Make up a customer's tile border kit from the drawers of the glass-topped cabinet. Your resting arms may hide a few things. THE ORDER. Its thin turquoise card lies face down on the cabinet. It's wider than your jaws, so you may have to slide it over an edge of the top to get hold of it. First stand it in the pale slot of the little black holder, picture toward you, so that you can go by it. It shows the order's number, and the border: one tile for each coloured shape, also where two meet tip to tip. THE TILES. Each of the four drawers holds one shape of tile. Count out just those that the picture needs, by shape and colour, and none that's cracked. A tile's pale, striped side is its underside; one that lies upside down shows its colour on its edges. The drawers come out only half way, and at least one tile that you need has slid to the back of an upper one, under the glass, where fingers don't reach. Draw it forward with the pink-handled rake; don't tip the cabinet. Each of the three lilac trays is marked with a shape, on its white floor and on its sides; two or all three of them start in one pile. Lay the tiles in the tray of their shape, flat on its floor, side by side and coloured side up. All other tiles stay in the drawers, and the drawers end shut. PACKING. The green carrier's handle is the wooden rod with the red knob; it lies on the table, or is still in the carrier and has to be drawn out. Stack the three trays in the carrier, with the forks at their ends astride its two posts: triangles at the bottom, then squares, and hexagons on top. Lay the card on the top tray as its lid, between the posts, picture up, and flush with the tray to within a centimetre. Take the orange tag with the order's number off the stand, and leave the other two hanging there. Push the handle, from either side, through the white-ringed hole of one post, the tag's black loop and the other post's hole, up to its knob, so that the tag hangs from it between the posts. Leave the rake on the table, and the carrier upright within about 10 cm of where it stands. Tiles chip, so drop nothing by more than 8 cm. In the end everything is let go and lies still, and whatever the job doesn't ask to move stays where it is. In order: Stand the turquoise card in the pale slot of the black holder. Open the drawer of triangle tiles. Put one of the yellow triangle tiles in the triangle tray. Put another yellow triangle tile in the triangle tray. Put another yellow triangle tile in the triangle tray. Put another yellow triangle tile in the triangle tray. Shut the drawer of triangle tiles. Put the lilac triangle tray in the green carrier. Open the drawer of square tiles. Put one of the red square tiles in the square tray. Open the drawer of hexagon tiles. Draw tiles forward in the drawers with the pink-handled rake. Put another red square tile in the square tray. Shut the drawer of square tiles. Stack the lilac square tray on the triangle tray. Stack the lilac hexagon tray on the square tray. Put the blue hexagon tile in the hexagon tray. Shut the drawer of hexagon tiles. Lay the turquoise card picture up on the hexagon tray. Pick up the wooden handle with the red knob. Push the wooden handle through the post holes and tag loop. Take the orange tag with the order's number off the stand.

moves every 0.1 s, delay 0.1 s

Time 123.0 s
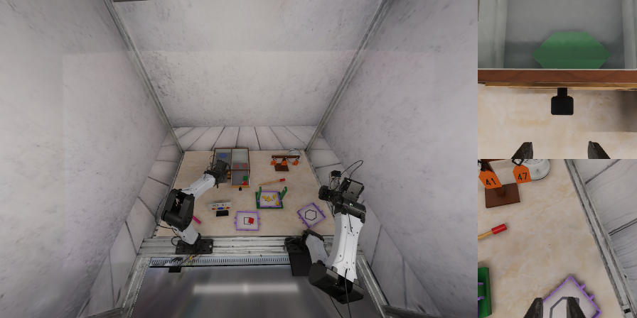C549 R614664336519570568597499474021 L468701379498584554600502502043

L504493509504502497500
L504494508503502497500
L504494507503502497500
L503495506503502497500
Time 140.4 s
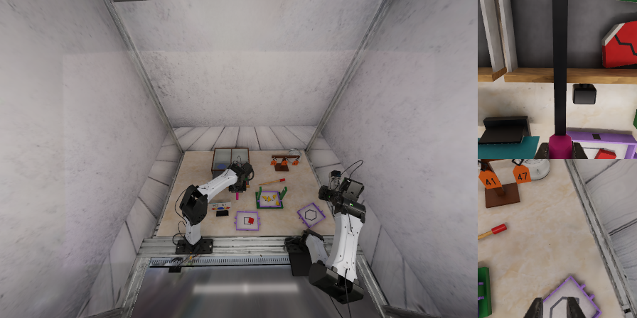C549 R614664336519570568597499475021 L498697351498600509600501502016

L501496500496501498490
L501497508498500498490
L502499522
L502501532501500498490
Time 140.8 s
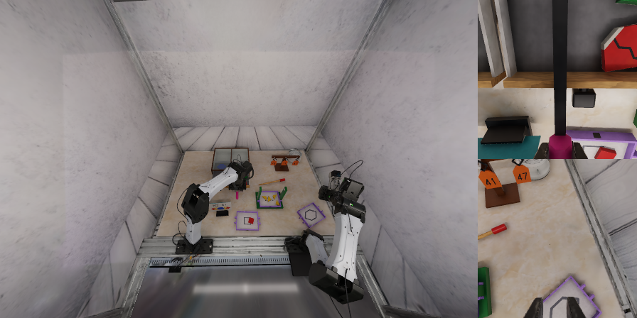C549 R614664336519570568597499475021 L498697353498600507600502501016

L501500537
L501499537
L502496536501501498490
L500496533
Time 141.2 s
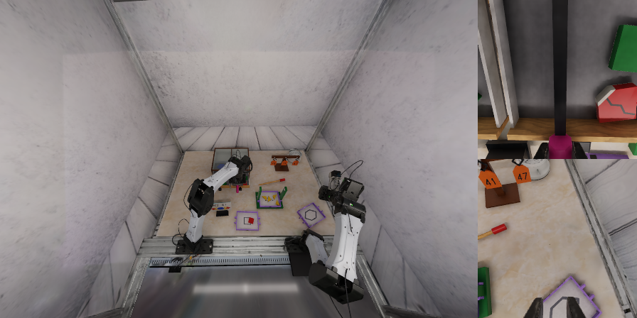C549 R614664336519570568597499475021 L498698366500600509600500502016

L499496528
L498497525499500500490
L498497517
L497497510
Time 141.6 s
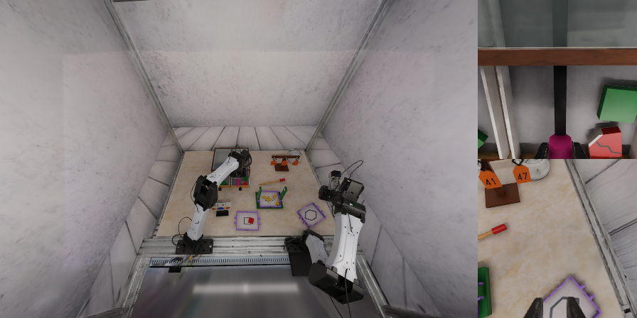C549 R614664336519570568597499475021 L499699376500599511600500501016

L497496504
L497496501
L497497499
L498498499
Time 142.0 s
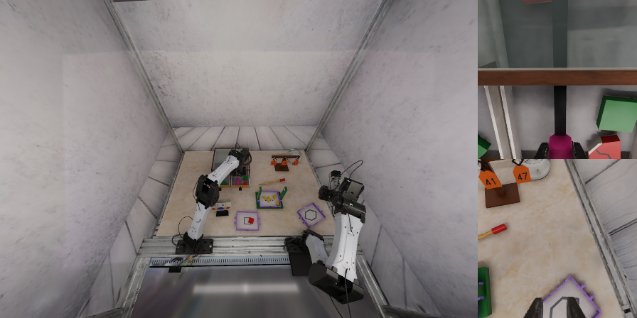C549 R614664336519570568597499475021 L498698377500599510600500501016

L498497500
L498497500
L499498500
hold
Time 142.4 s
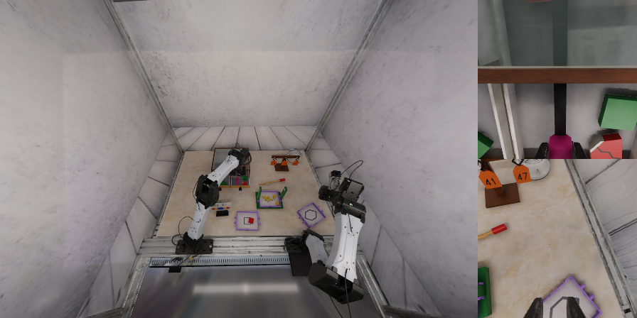C549 R614664336519570568597499475021 L498698377499599510600500501016

hold
hold
hold
hold
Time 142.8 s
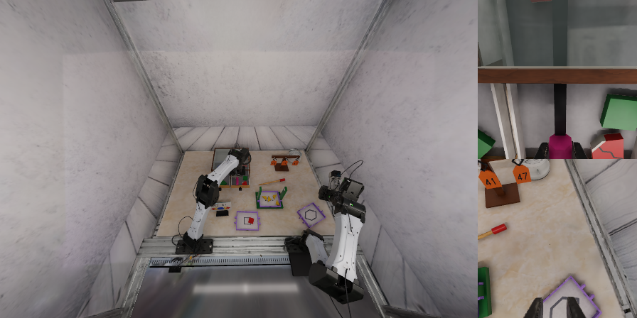C549 R614664336519570568597499475021 L498698377499600509600501501016

hold
hold
hold
hold
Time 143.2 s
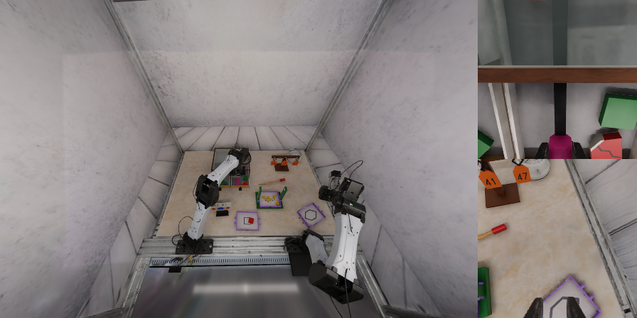C549 R614664336519570568597499475021 L497698377500600509600500502016

L497500500
L494500500
L494500500
L495500500499500500490
L497498500496501500490
L498498501493501500490
L499499500493501500490
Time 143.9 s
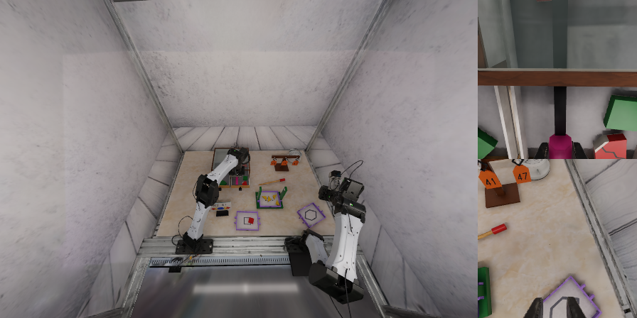C549 R614664336519570568597499475021 L497697378501600507600499502016

L496503495494501501490
L495502492495501501490
L497500494497501501490
L497499488497501501490
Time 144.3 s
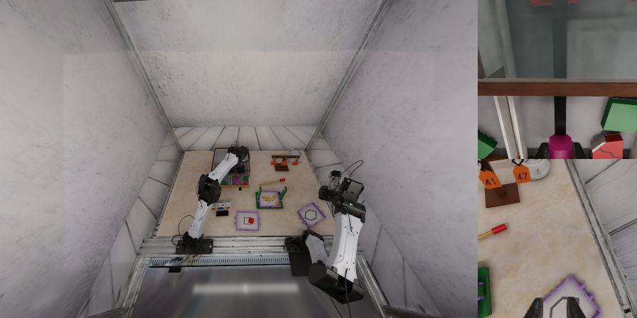C549 R614664336519570568597499475021 L497698378501600503600499502016

L498498482497501501490
L499497474496501501490
L499490470
L499487464496500500490
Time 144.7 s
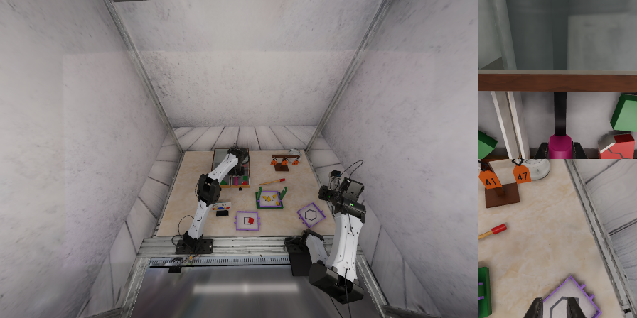C549 R614664336519570568597499475021 L495700374499600499600501501016

L502486463497500499490
L504485463497499498490
L504485462497499498490
L505484463496499498490
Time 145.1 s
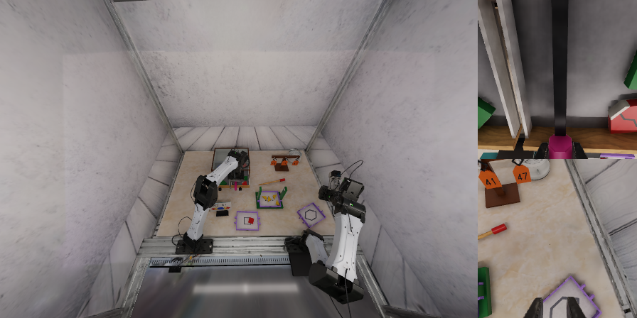C549 R614664336519570568597499475021 L495698364498600494600502500016

L505483464496499498490
L504483465495499498490
L502482465494498499490
L500483470495498499490
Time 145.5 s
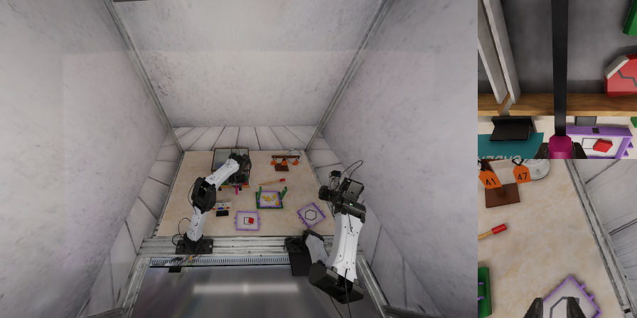C549 R614664336519570568597499475021 L497696355499599489600501500016

L499484475496498500490
L498487481497499500490
L498489485
L498489488
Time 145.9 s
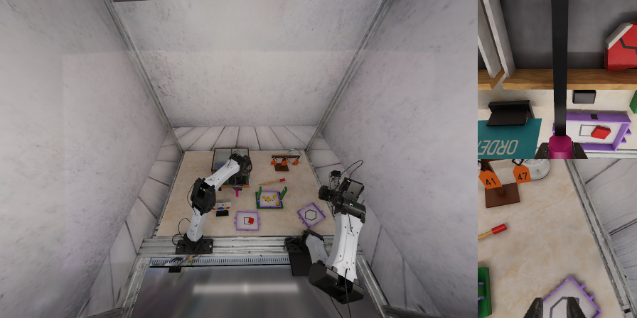C549 R614664336519570568597499475021 L497695352499599485600501501016

L498489489
L498489490
L499489490
L499490491
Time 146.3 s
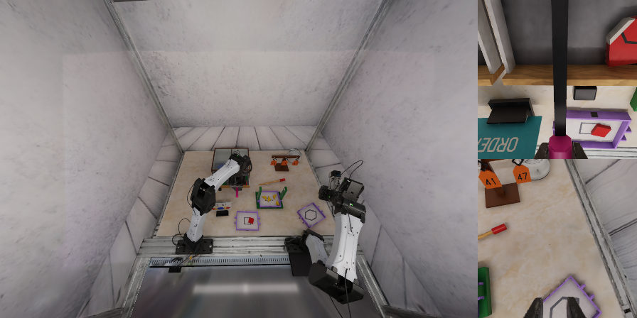C549 R614664336519570568597499475021 L497694351499599485600501501016

L499494493
L499499497
L499502500
L500503501
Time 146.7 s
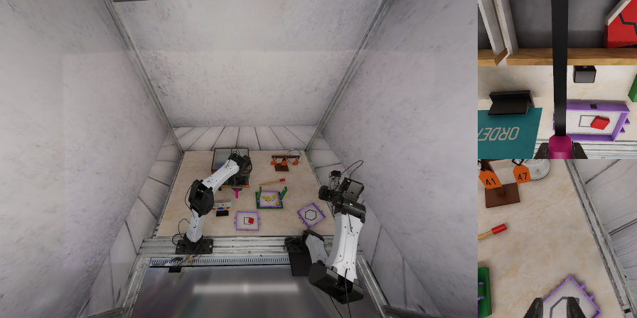C549 R614664336519570568597499475021 L497691349500599485600501501016

L500502501
L500502501
L500502502
L500502502
L500502502
L500502502
L500502502
L500502501
L501502501
L501502501
L501502501
L500502501
L501502501
L501502501
L501500503502500500490
L500499505505500500490
L500489504504500500490
L499479502504500500490
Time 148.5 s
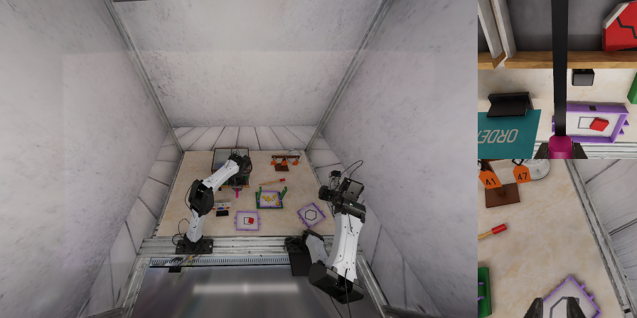C549 R614664336519570568597499475021 L497692349500599486600500501016

L491473498506500499490
L481474493506500499490
L462477484509500498490
L451475482513500495490
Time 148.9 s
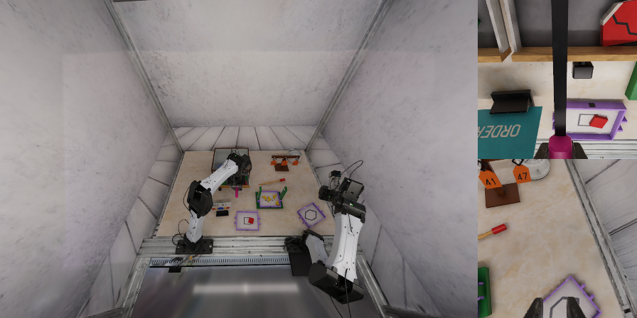C549 R614664336519570568597499475021 L494689347501599488600499501016

L443478489515500495490
L445482500515501495490
L452498515508502500490
L455510524500504504490
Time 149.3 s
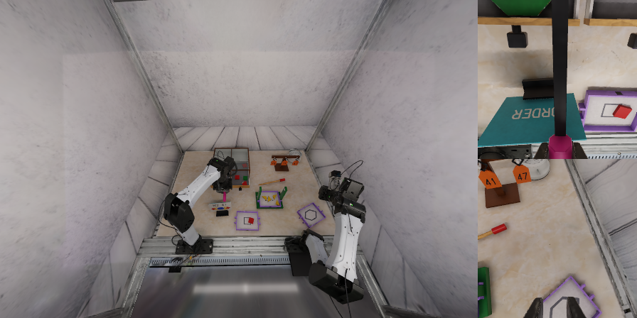C549 R614664336519570568597499475021 L475684342505600497600495505016

L468519526498504505490
L479524522498505505490
L491518515501505503490
L496513510503505502490
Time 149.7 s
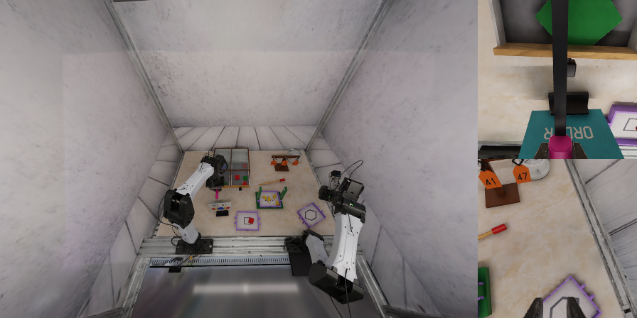C549 R614664336519570568597499475021 L467691348502600492600499504016

L498506507504503501490
L498503506503503501490
L498500506503502501490
L498499505503502502490
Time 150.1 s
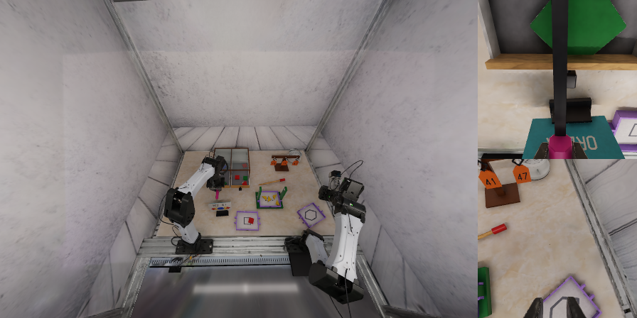C549 R614664336519570568597499475021 L467693349502600493600499502016

L495504514506504502490
L492509523510506501490
L492513530511506501490
L492513535512505501490
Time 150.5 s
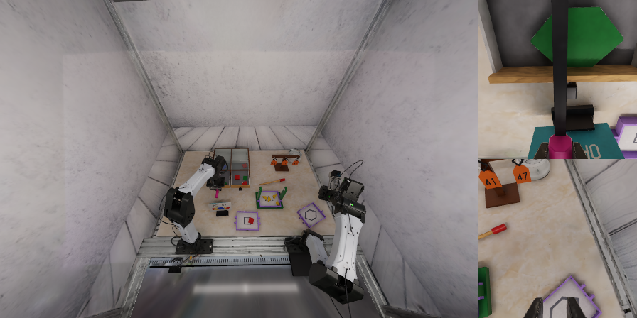C549 R614664336519570568597499475021 L465696354501600500600499498016

L497508541511503501490
L500505543509501500490
L503501545507499500490
L504495546507497500490
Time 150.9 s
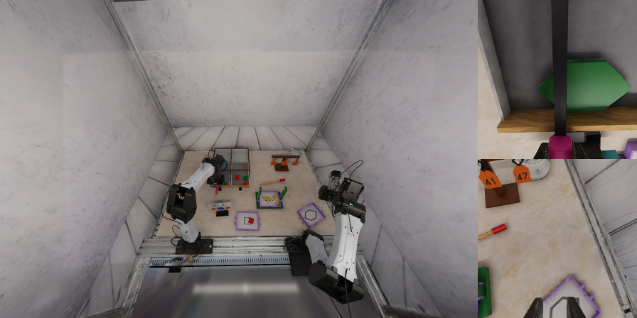C549 R614664336519570568597499475021 L465699363500600504600500497016

L503493541506497500490
L502494535505497500490
L499496525503497501490
L498497517502497501490
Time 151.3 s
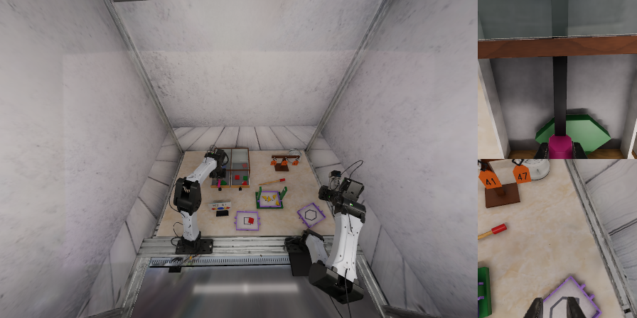C549 R614664336519570568597499475021 L467699375501600509600499499016

L497496510
L496495506
L496495505
L496496504
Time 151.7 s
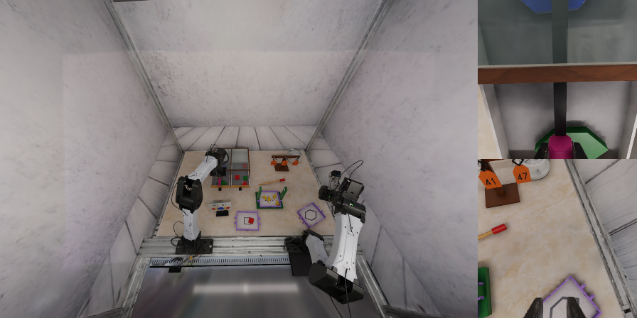C549 R614664336519570568597499475021 L468699376501600509600499499016

L497496504
L497496505
L497496504
L498498503
L499498503
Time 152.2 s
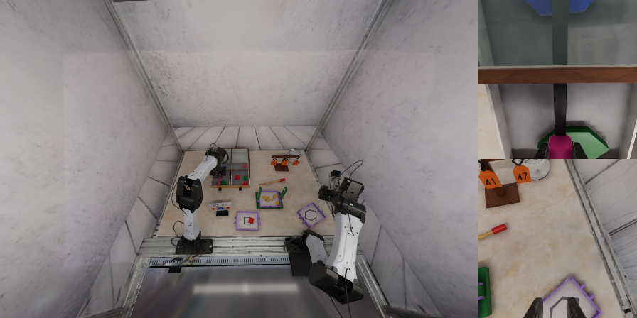C549 R614664336519570568597499475021 L467698376500600509600500501016

L499498503
L500498503
L500498502
L500498502
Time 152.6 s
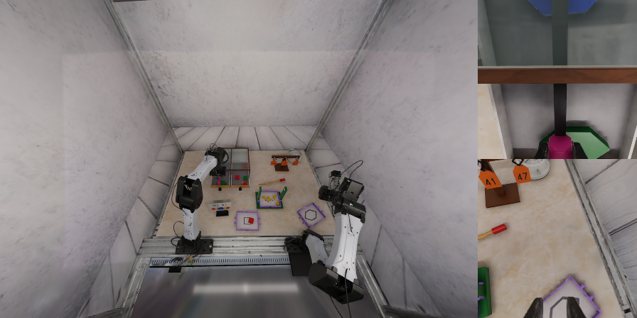C549 R614664336519570568597499475021 L467698376500600509600500501016

L500498502
L500499502
L500499502
L500499502
L500499502
hold
L501499502497501500490
L502499503494501500490
L503499503493501500490
L502501500493501499490
L502502495494501499490
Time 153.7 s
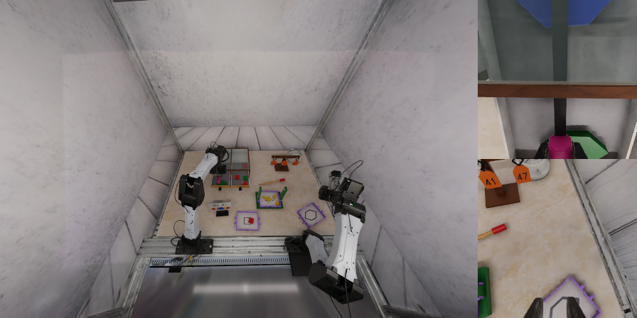C549 R614664336519570568597499475021 L467697379499600505600501502016

L502502495496501499490
L502502492496502499490
L501502489496502499490
L500501480495503499490
L499500472494504499490
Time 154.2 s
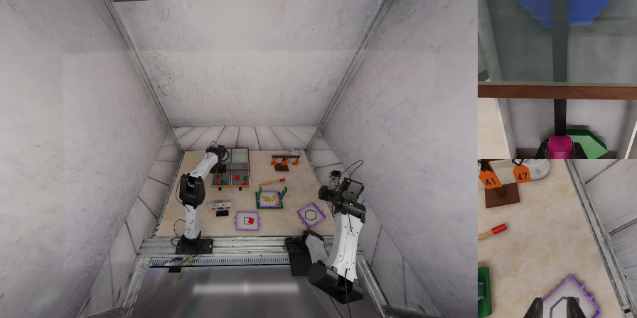C549 R614664336519570568597499475021 L467698379499600504600501502016

L498498463493504499490
L499492461494505498490
L500489460495506498490
L500490458494507498490
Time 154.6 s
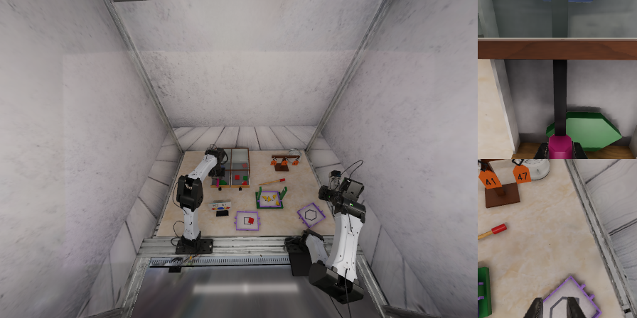C549 R614664336519570568597499475021 L464697371498600500600502501016

L499492456492508498490
L500494454490508498490
L501493454489508498490
L502493454488508498490
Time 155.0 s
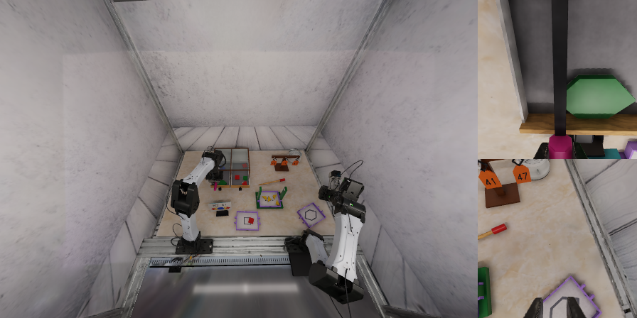C549 R614664336519570568597499475021 L462695362497600498600503498016

L503493459489507498490
L504495464490506498490
L504497470491505498490
L505499475492505498490
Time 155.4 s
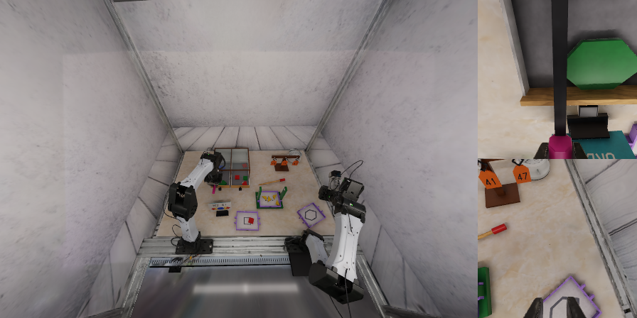C549 R614664336519570568597499475021 L462693357496600494600503495016

L505499478493504498490
L505499479493504497490
L505499479493504497490
L505499479493504498490
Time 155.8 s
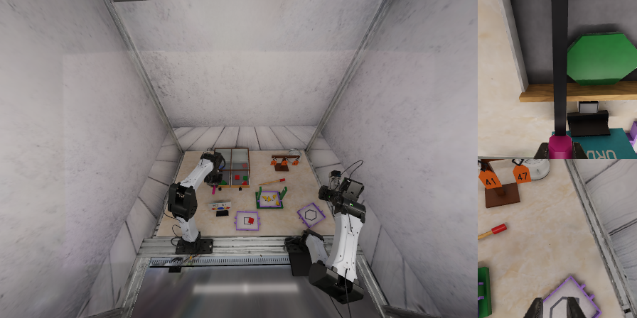C549 R614664336519570568597499475021 L462693355497600492600502494016

L504499482494504498490
L503499489496502499490
L501500494
L500500498
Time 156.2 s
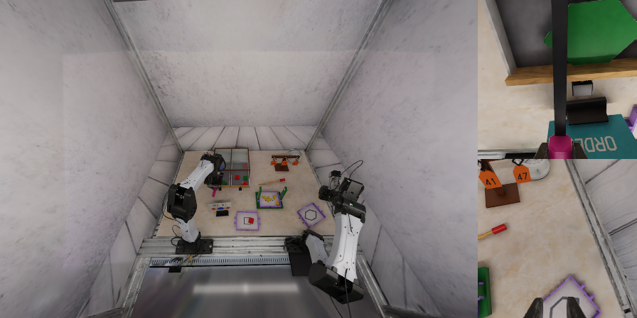C549 R614664336519570568597499475021 L463693351498599488600501491016

hold
hold
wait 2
L500502501503499500490
L499503501505499500490
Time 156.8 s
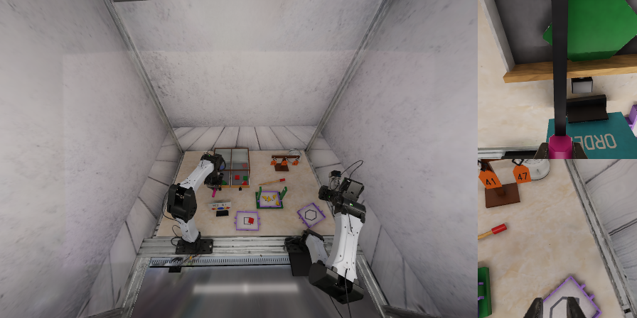C549 R614664336519570568597499475021 L463693351498599487600501491016

L499503503507498500490
L500502507510497499490
L501503512510497499490
L501503514509496500490
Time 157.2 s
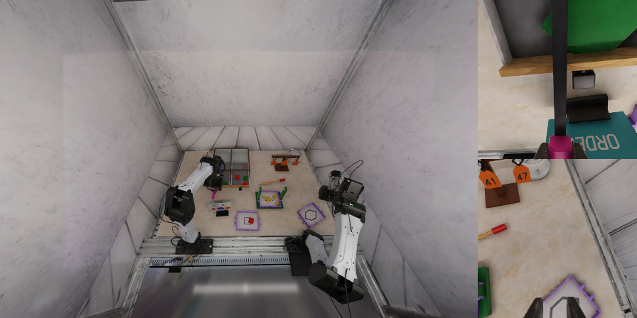C549 R614664336519570568597499475021 L462694349499600491600500492016

L503506525510495500490
L504510532512495500490
L504511539511494501490
L504512544509493501490
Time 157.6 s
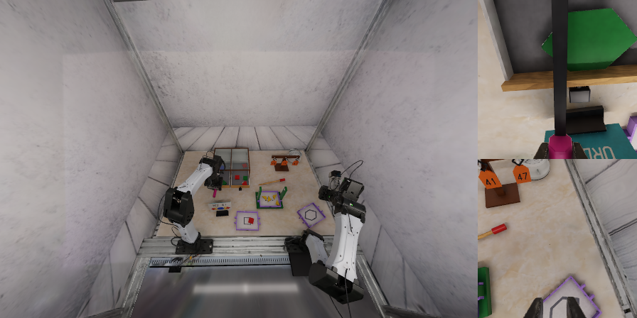C549 R614664336519570568597499475021 L464695354501600499600499494016

L504511548507493501490
L504507551506493501490
L502504549506495501490
L498503546505495502490
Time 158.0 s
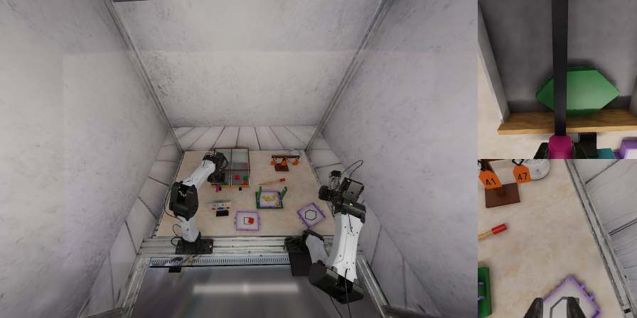C549 R614664336519570568597499475021 L467697366502600503600499496016

L494505534503496502490
L493505527502496502490
L493504517502497502490
L494504514502497502490
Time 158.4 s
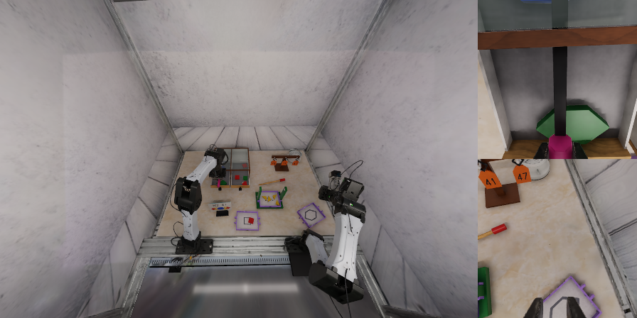C549 R614664336519570568597499475021 L467697372502600504600498498016

L494504512502498502490
L495504512502498502490
L494504512501498502490
L494504512501497502490
L495504511498498502490
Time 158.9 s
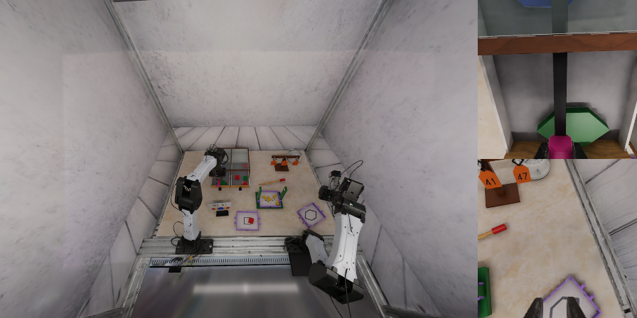C549 R614664336519570568597499475021 L467697373501600505600499499016

L496504507495498502490
L499503504493499501490
L499503498491500501490
L498502495491500501490
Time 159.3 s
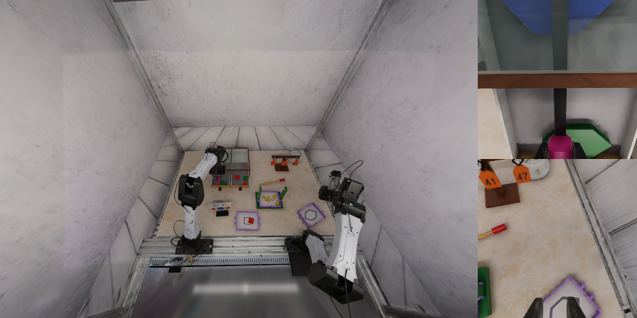C549 R614664336519570568597499475021 L466698377500600502600500500016

L499502493492500500490
L499502493493500500490
L500502493495500499490
L501502494496501499490
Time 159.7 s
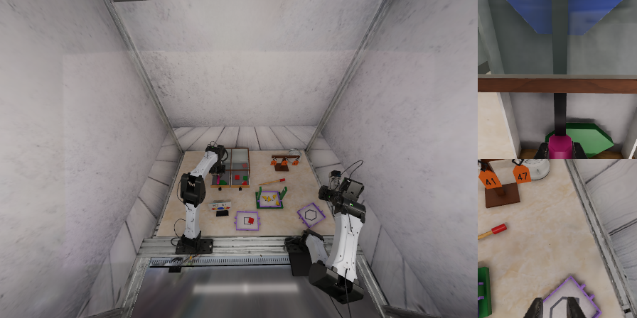C549 R614664336519570568597499475021 L465697377498600498600502501016

L502503494496501499490
L502503495497501499490
L502502496
L501502498
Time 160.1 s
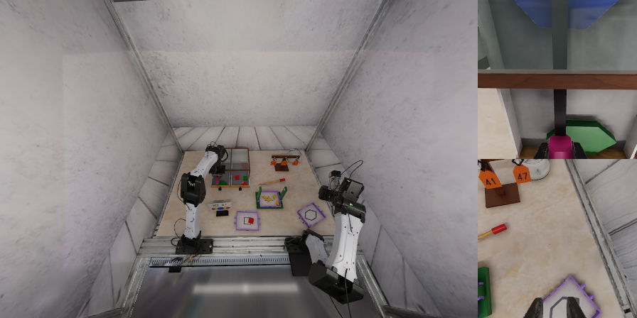C549 R614664336519570568597499475021 L465698376498600496600502501016

L501501499
L501501499
hold
hold
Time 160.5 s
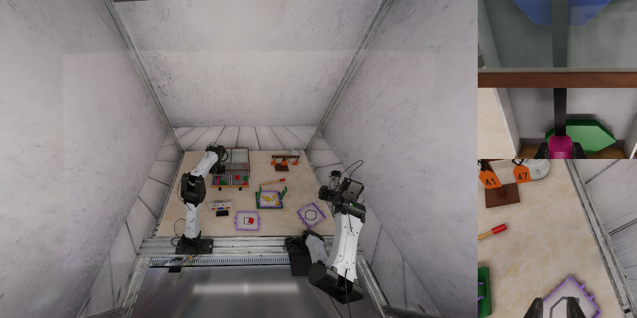C549 R614664336519570568597499475021 L465698376499600495600501500016

hold
L500500497
L500500494
L500500488499500500490
L500499482
L499498476
L498496471496500500490
L499494469496500500490
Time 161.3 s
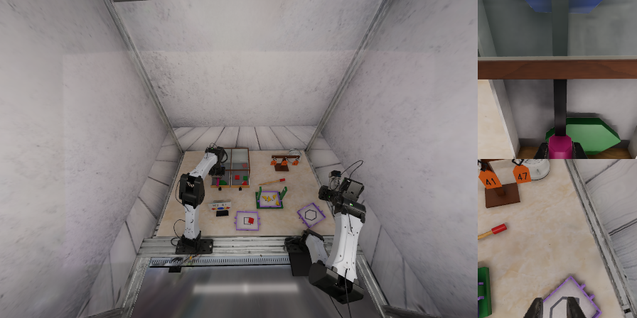C549 R614664336519570568597499475021 L464699372499600495600501500016

L500492468497501500490
L501491466497502500490
L502490465497502500490
L502489467497503500490
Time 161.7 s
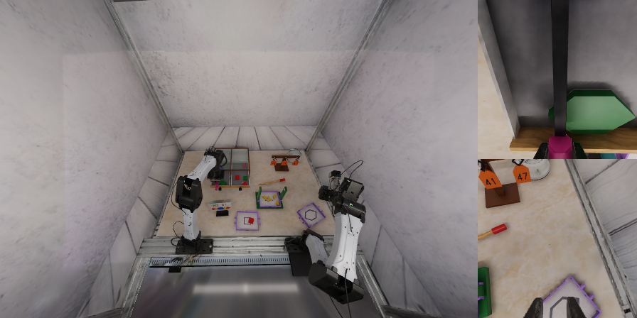C549 R614664336519570568597499475021 L464699364498600491600502499016

L501489467496503500490
L500487468496503500490
L499487468495503500490
L499487473496503499490
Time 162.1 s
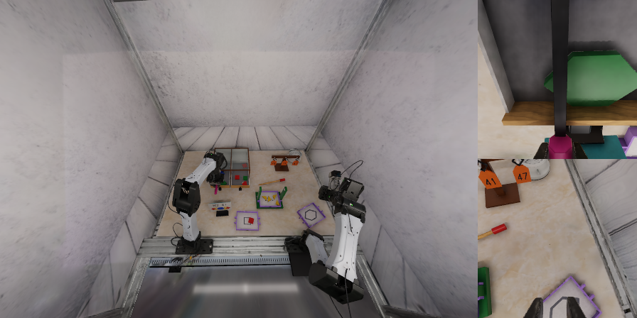C549 R614664336519570568597499475021 L464697356498599487600502496016

L499488478496503499490
L500490484498502499490
L500491487
L500492488
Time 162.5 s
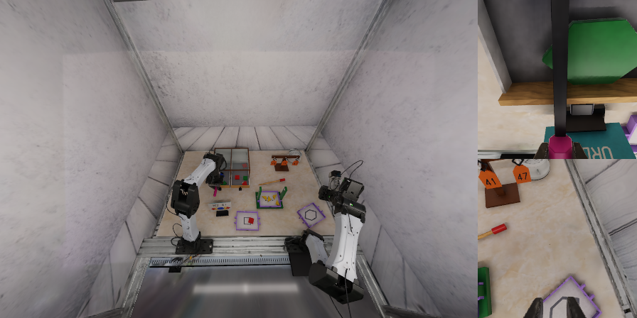C549 R614664336519570568597499475021 L464697354498599484600501495016

L500492489
L500492489
L500492490
L501492492
